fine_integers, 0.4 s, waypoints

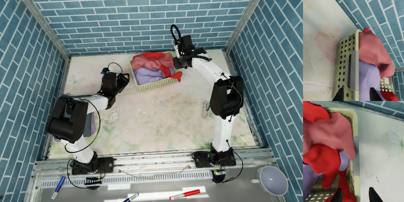R 527 -180 143, 56 5 -83, 24 -97 11, 35. L 465 135 117, 83 -36 -42, 16 -58 80, 34. Camera -86 6 868, 46 -1 -89, -5 -100 -1
52665,-17974,14320,29447,4083,9134,3471,46454,13460,11681,20486,7221,10169,3444

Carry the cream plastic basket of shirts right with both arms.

55537,-17749,9525,29480,4047,9329,3438,49760,10423,8756,20435,7328,10317,3360
